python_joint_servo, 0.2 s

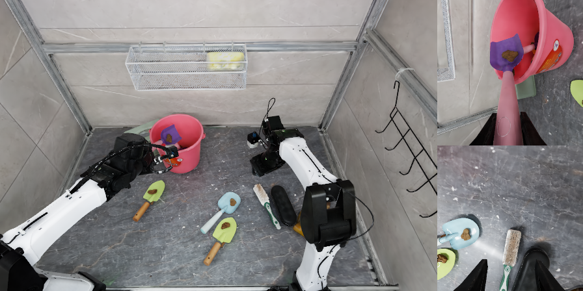R joints 10 105 89 -58 -8 -19, 398 -216 138, 24 18 -95, 49 -87 -4, 47. L joints -26 80 66 -21 -20 65, 399 168 253, 84 -4 -54, -54 -18 -82, 24. Camera -129 -64 888, 65 0 -76, -1 -100 -1
right.servo_j([0.179, 1.834, 1.554, -1.014, -0.132, -0.328])
right.gripper.move(0.047)
left.servo_j([-0.458, 1.392, 1.153, -0.367, -0.351, 1.141])
left.gripper.move(0.024)

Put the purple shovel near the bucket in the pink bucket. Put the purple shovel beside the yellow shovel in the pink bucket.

right.servo_j([0.147, 1.873, 1.567, -1.151, -0.056, -0.306])
right.gripper.move(0.048)
left.servo_j([-0.453, 1.382, 1.184, -0.274, -0.323, 1.146])
left.gripper.move(0.000)
